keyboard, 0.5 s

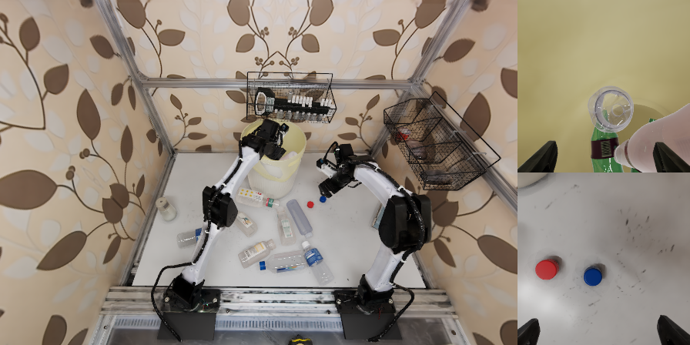R 312 761 539, -7 95 29, 81 -12 58, 94. L 63 674 687, 29 71 64, 74 26 -62, 77. Camera 883, 0 77 63, 100 0 0

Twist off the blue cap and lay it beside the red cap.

R> f1
